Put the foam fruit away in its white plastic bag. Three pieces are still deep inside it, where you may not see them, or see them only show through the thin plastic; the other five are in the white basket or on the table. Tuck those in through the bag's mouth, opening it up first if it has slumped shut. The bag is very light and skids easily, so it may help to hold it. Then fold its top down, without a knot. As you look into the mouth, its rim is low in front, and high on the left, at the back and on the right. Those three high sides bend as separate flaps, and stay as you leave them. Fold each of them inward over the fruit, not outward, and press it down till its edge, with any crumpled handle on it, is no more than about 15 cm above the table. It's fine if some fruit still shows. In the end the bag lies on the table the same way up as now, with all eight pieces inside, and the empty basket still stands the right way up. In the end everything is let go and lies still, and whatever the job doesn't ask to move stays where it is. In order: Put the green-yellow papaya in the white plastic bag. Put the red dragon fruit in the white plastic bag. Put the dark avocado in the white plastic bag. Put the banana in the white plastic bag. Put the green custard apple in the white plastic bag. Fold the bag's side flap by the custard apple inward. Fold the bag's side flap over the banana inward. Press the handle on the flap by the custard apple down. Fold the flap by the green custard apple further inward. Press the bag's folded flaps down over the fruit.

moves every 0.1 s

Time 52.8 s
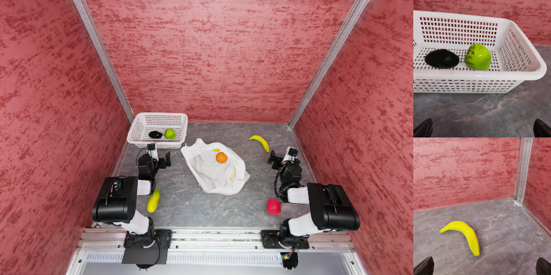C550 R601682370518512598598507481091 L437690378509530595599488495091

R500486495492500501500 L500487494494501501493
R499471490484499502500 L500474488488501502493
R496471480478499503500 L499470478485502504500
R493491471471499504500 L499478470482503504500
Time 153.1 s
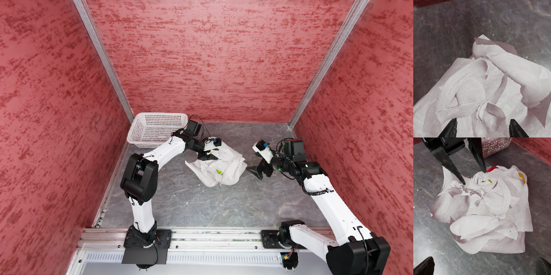C550 R553661343433558546558502582091 L516677365580560504494515401046

L524514513508502500500
L520516510507501499500
L516515509506500498500
L514515508505500498500
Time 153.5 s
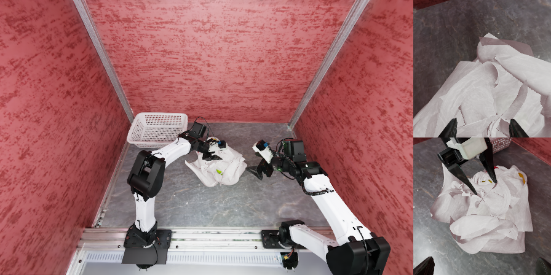C550 R553661343433558546558502582091 L522683369580559506492521402046

L510521504
L507523501
L505521499
L504518498
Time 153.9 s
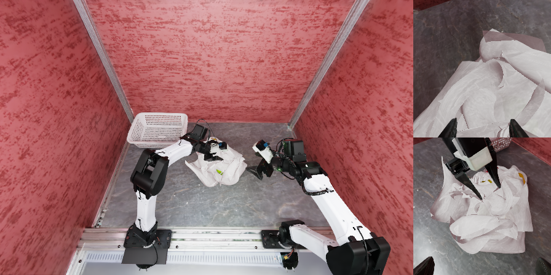C550 R553661343433558546558502582091 L524686370581558508492524403046

L503518497
L502520496
L502522495498499502500
L501524495497499502500
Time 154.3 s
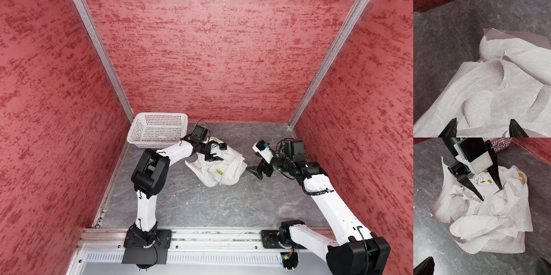C550 R553661343433558546558502582091 L524688371582557508492526404046

L501525495496499503500
L500524495496499503500
L500517495498499502500
L500514495
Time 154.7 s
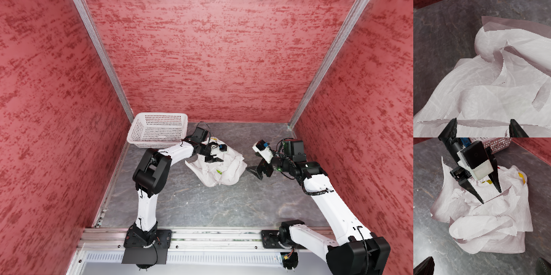C550 R553661343433558546558502582091 L525691371582557508492524403046

L500513495
L500513495498499502500
L500513494498499502500
L500512495498500502500
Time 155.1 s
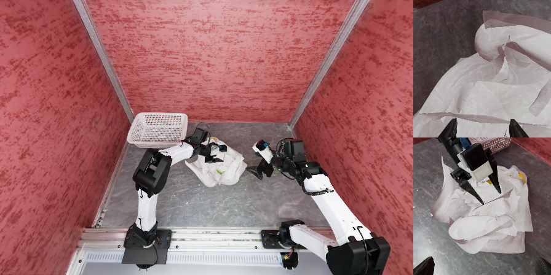C550 R553661343433558546558502582091 L525691371582557509493525403045

L500510495498500503500
L500509495497500503500
L499509495497500503500
L499509495497500503500
L499509495498500503500
L499509495497500503500
L498492494497500502500
L497476494497500502500
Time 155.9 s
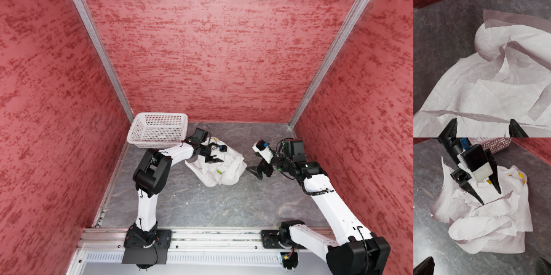C550 R553661343433558546558502582091 L525691370581557509493524403045

L492462492497500502540
L487450491498500501540
L476446488497498499527
L467446488496496496506
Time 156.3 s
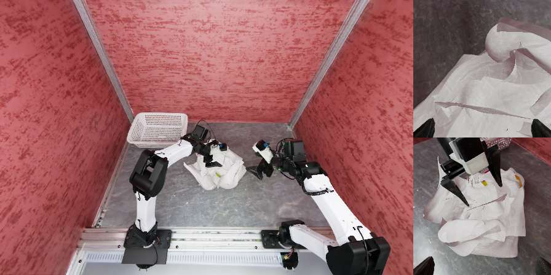C550 R553661343433558546558502582091 L521686366578562505493516402088

L471451493498496495500
L466457491497495494500
L466462487494496493500
L469466485494497493500
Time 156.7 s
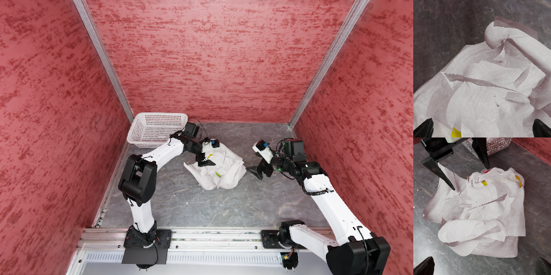C550 R553661343433558546558502582091 L511680364577563507500510401090

L468461486495496492500
L469460485495497492500
L470461484495497492500
L480466488498499492500
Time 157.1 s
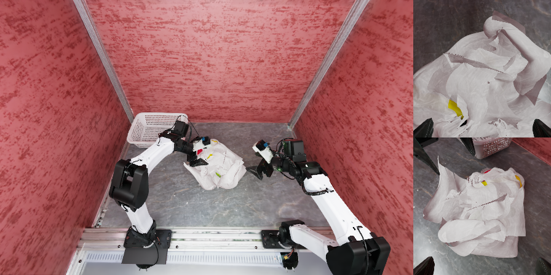C550 R553661343433558546558502582091 L500675362577563507507502400090

L484469488499500492500
L486471488500501493500
L485470489500500493500
L486469491502500493500
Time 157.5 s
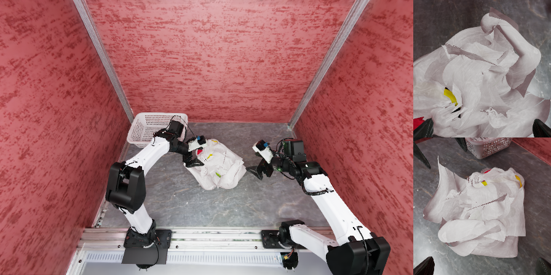C550 R553661343433558546558502582091 L496673359577563506510497401090

L489470492503501492500
L491471492503501492500
L491473493503501493500
L492473493503501493500
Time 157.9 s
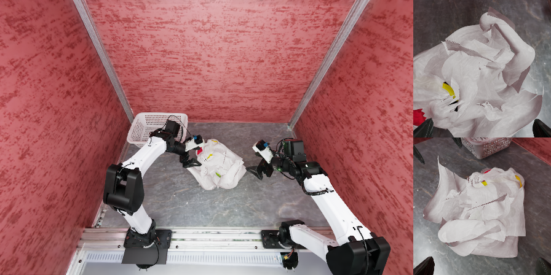C550 R553661343433558546558502582091 L493672358578563505512494401090

L492472494504501493500
L494472495505501493500
L497472496505501493500
L499473497506502493500
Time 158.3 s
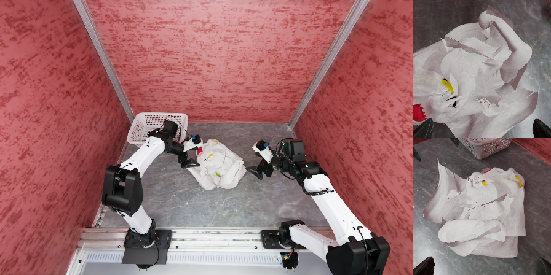C550 R553661343433558546558502582091 L491671357577563505512493401090

L499474498506502493500
L500474498506502493500
L500474499506502493500
L500476499506501493500
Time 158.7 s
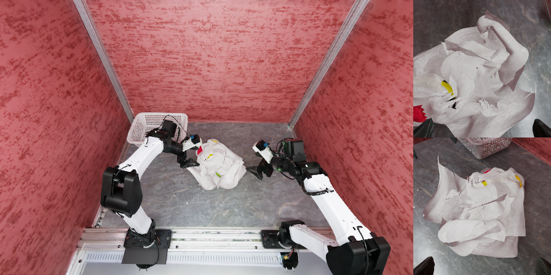C550 R553661343433558546558502582091 L491669356579561505512494401090

L501482500505501495500
L501489502503501497500
L501496503
L500500503
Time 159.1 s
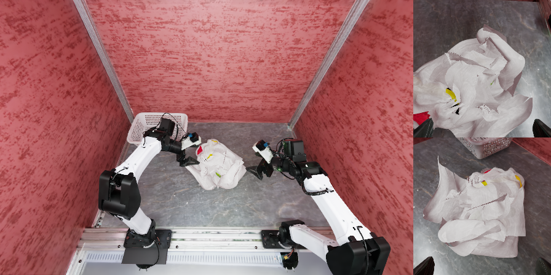C550 R553661343433558546558502582091 L491664356582557507510497401090

L500503502
L500504502
L500504502
L500504502
L500504502
L500504502
L500503501
hold
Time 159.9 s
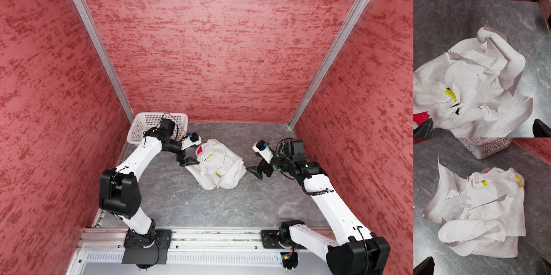C550 R553661343433558546558502582091 L491665356582557506510497401090

hold
hold
hold
hold
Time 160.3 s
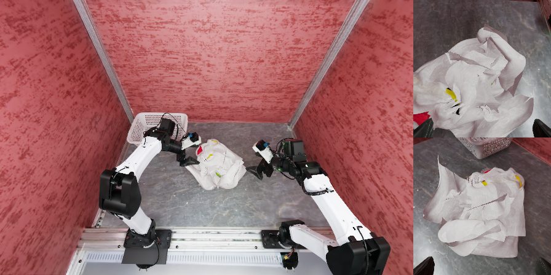C550 R553661343433558546558502582091 L491665357582557507510497401090

hold
hold
hold
hold
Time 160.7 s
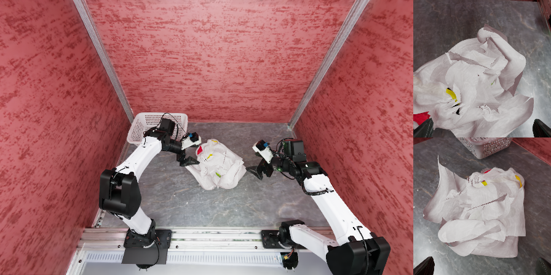C550 R553661343433558546558502582091 L491665357582557507510497401090

hold
hold
hold
hold
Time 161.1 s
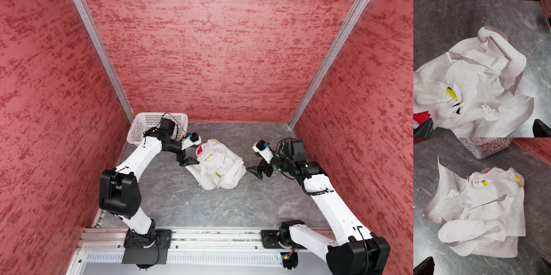C550 R553661343433558546558502582091 L491665357582557507510497401090

done
